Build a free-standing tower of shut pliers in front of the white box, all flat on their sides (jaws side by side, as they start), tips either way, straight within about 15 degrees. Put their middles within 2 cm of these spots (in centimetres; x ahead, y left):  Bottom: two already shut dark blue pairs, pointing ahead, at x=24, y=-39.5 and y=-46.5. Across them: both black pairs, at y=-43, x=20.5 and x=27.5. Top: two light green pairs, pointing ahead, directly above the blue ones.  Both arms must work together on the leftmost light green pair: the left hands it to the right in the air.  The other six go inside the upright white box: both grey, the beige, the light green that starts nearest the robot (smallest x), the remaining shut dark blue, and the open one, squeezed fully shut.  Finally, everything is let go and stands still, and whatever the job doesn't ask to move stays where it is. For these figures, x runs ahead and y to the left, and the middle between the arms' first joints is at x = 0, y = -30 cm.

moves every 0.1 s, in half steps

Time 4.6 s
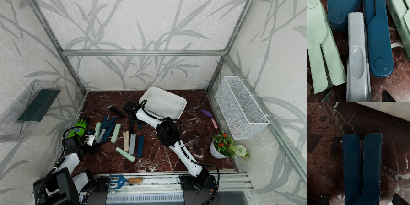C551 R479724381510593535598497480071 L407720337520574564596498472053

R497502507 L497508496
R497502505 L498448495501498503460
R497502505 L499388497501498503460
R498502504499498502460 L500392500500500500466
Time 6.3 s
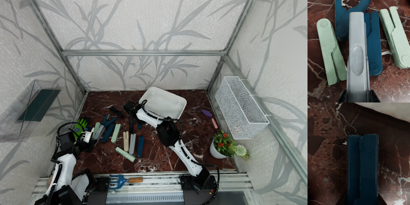C551 R479724382509593535598498481030 L407707336519574565596499473026

hold
hold
hold
R500440500 L502446505
R500380500 L506394510
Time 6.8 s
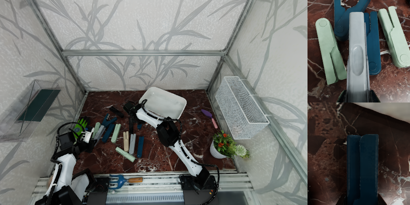C551 R478721383508593535598498481030 L408705336519574564596499473025

R525348481500498500490 L537374542499502502490
R555350453499494497490 L568386570496502503490
R605412410494490490490 L597448584487500500490
R619438399497488496490 L590492594482490500490
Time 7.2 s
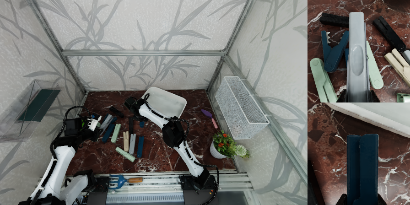C551 R488707374512595530598493484030 L424688347528574561591499460025

R614458406506486505490 L581502609488484503490
R593466427515484516490 L578486628499482506490
R578476438518484518490 L581464642511484505490
R577482437516482517490 L585458647515486505490
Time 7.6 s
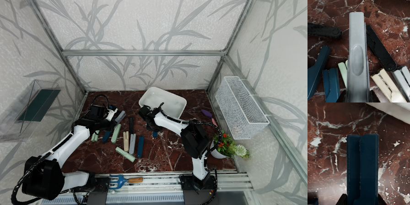C551 R509708357511595529599492491030 L441692362528581552591496458025

R576482439515482514490 L586466641513488504490
R578480438514482513490 L589474633509490504490
R576488439514484513490 L591476630509492504490
R576498439513484510490 L591480625506494505490
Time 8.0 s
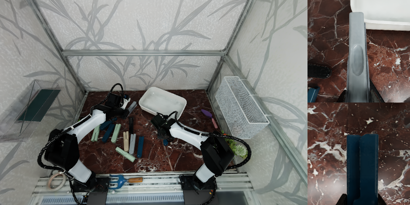C551 R524709344505595531600495498030 L459690382529580553590497456025

R552534456511488510490 L588484617504494506490
R529564476509490509490 L585490609499496506490
R504568497509492509490 L582498601497496507490
R491556509511494510490 L581504596496498509490
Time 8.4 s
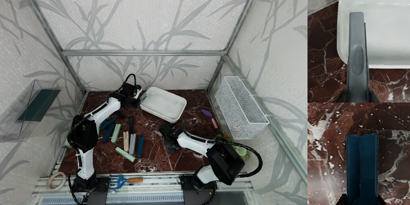C551 R532720337504595530600495502030 L476687401531578554588497453025

R482524518513496510490 L577514590493498510490
R482502518511498510490 L577522585492498512490
R486490515510500507490 L560562569496496509490
R491492509506500505490 L543602549496496509490
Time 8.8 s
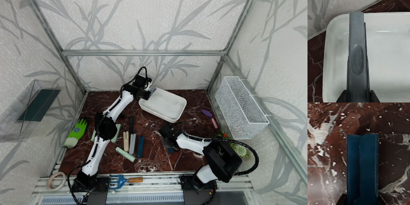C551 R531722338501594533600497503030 L492686417534576555586498450025

R495492506505500503490 L511632519490494511490
R496492505505500503490 L505620522498492508490
R496492505 L499586521501492507490
R498494504 L501554527504492506490
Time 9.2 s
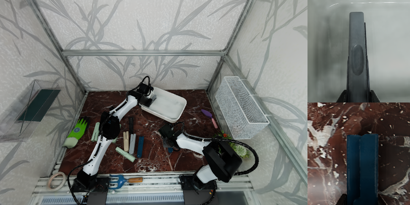C551 R530722339501594534600498503030 L494708415530583547586497449026

R501494503 L501520531507492503490
R502494501 L499508526507492503490
R502496501 L492504516505492504490
R503496499 L491504514505492504490
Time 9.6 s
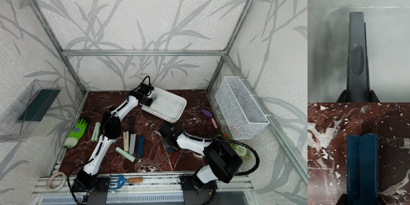C551 R530722339500594535600499503030 L495709417531582548586497449026

L490508511504494506490
L490510511504494506490
L493508510502494505490
L495508506
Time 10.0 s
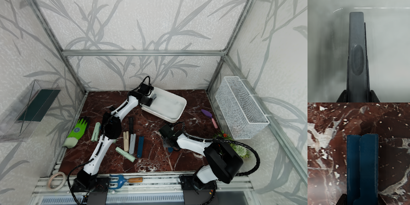C551 R530721339500593536600499503030 L494709419528582550587500451026

L496506503
L497504496
hold
hold
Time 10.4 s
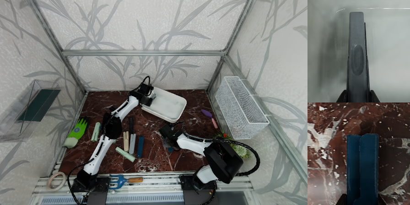C551 R530722339500593536600499503030 L493710419527582550588500452026

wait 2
R500508500 L501510498
R500516500 L501518498
R500514500500500500514 L500514500500500500514
R498510504500500500514 L501504503501500498514
R496450505500500500512 L506446507510500494512
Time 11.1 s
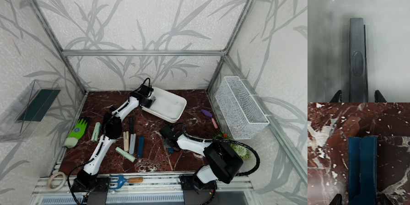C551 R531722339501594535600498503043 L493714418526584548588500452038

R496392503 L505404509513500491500
R522356506499502502500 L491368496513500491500
R553352505499504502500 L477334483512498493500
R608400492489506495500 L441336447506496496500
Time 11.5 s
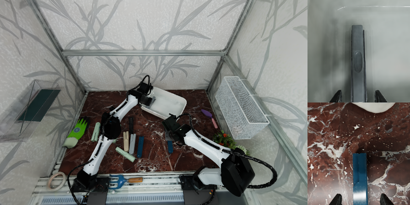C551 R534699344498591542600503498043 L492703416527583549588500452038

R637440481480504491500 L412356416498494499500
R643458479477500491516 L383414393495490502509
R633456486482494496516 L374454402500488500509
R605466493487488500508 L377494406504488497506
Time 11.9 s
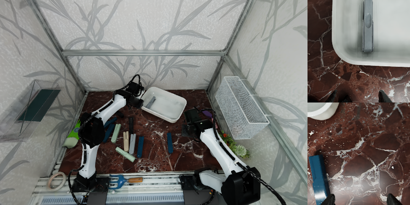C551 R560691343506593536599499486058 L473693396521587544590500456047

R584478496490484502500 L387506415507488494500
R552496498492482503500 L395500423512490494500
R530502501493482506500 L399488428514492493500
R508500506497482505500 L399482428514492493500
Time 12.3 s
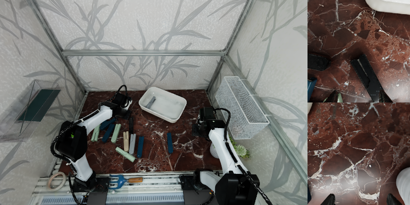C551 R573690342507594533599497486058 L453700378516589542593501464047

R494500508497484505500 L399484423514494493500
R487500509499488506500 L399492419512496494500
R487500509499490506500 L399498414508498497500
R489500510499492506500 L402502413506498496500
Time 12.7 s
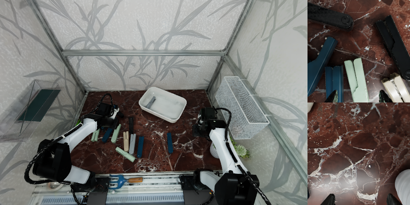C551 R572691342506594532599497490058 L435701362513589544596501471047

R489498508499494506500 L403506410505500498500
R491498509500496504500 L415512418505502498500
R495496506 L429516426503504499500
R497496505 L453514445501508498500
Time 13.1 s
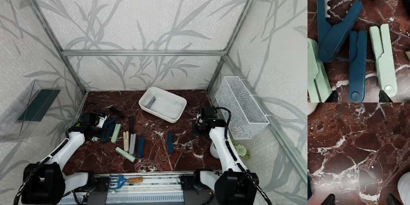C551 R571691342503595532600499493058 L419704349510588546597501477047

R498498504 L471514455499508497500
L491506473501510498500
L501500483502510496500
L506496492502510496500
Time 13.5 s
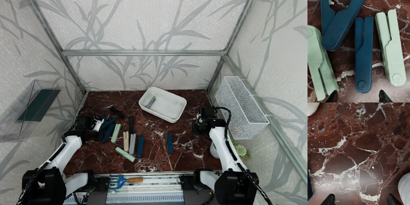C551 R571690343503595532600500493058 L416706346510589545597501476047

L505496494502506496500
L505496494502506496500
L505496494
L503498493
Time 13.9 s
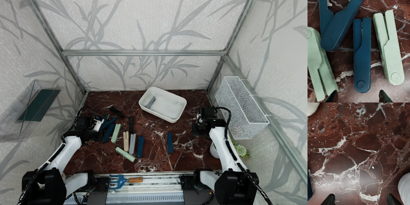C551 R571690343503595532600500493058 L416705345512588546597501474047

L503500495
L502502496
hold
hold
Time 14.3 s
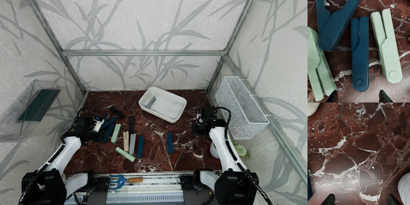C551 R571690343503595532600500493058 L416705345513588546596500473047

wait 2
L506526516
L513552533
L517574548
L517576561
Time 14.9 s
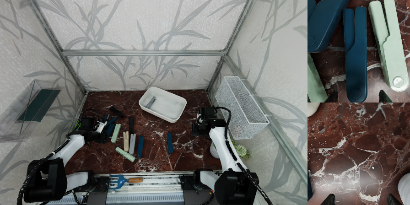C551 R571690343503595533600500493058 L419715346515590540596497471047

L510560567512496503500
L507546570516494503500
L502522556516494503500
L500506542514494502500
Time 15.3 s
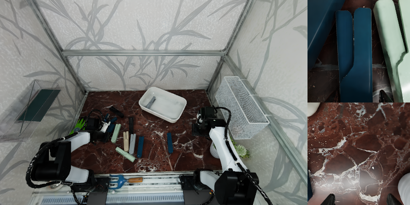C551 R571690343503595533600500493058 L420724352515590542596498471047

L499494530512494503500
L499496520507496503500
L500498513505496503500
L498500513
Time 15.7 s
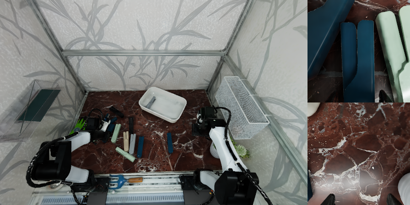C551 R571690343503595533600500493058 L420723354514588544596499472047

L499500511504496502460
L499502506501498503460
L499502502499498502471
L498502499497500501471
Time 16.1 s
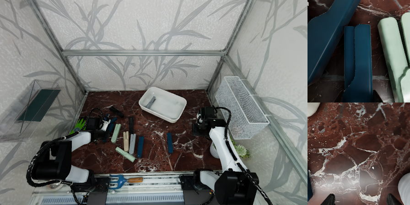C551 R571690343503595533600500493058 L420723355512588546596500473030

L499502497498500499471
hold
L499444497
L499384497
L535356492500498500490
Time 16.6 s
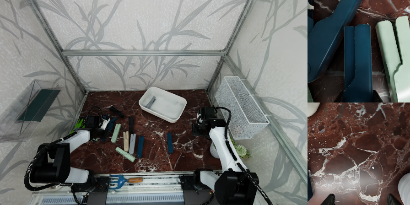C551 R571690343503595533600500493058 L420719355512589544596500474030

L569354486503494499490
L615430459494490499490
L629498444487482500490
L628526446488474501490
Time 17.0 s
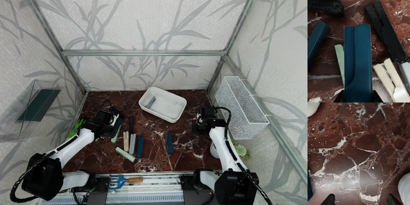C551 R571690343503595533600500493058 L442703352515587546595500470030

L623522461495466502490
L617508474500462500490
L619490488505460498490
L620476495511462496490
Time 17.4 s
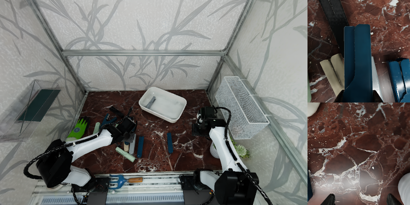C551 R571690343503595533600500493058 L466708345509590543597501477030

L619476492510462498490
L614482488507466499490
L611486486506466501490
L604488485505468503490
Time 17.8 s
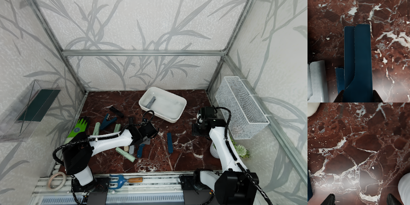C551 R571690343503595533600500493058 L490707342507589545599499487030

L602488482505470503490
L595494481505472504490
L591498481504474506490
L559530488503478508490
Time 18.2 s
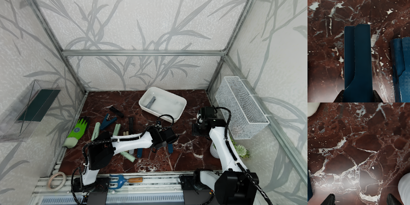C551 R571690343503595533600500493058 L512709338505588546600497496030

L528558493505482509490
L490568498504486511490
L483562507505490509490
L484534510506494505490
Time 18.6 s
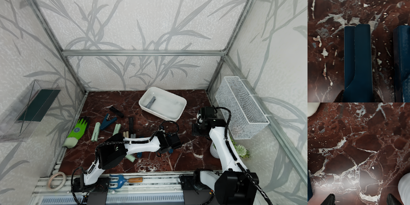C551 R571690343503595533600500493058 L514720336499589545600500501030

L490512511507496503490
L492498512507496503490
L490494511507498503490
L487494509505498504490
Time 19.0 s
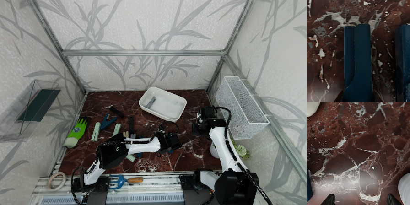C551 R571690343503595533600500493058 L515721336500589546600499502030

L487496509505498504490
L488496507505498504490
L488498506
L489498504
